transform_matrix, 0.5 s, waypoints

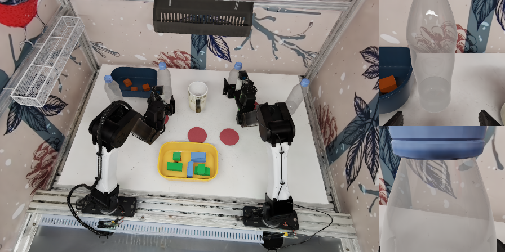R 609 -176 109, 98 21 -5, 21 -98 0, 90. L 484 152 100, 98 -3 -20, -2 -100 2, 71. Camera -192 -7 946, 53 3 -85, 7 -100 1
right matrix: 0.053 0.211 0.976 0.609 0.011 -0.977 0.211 -0.176 0.999 0.000 -0.054 0.109; gripper: 0.090
left matrix: 0.197 -0.023 0.980 0.484 0.012 -1.000 -0.026 0.152 0.980 0.016 -0.197 0.100; gripper: 0.071

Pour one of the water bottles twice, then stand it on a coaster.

right matrix: 0.052 0.211 0.976 0.609 0.014 -0.977 0.211 -0.176 0.999 0.003 -0.054 0.109; gripper: 0.091
left matrix: 0.058 -0.013 0.998 0.502 -0.003 -1.000 -0.013 0.159 0.998 -0.002 -0.058 0.114; gripper: 0.073
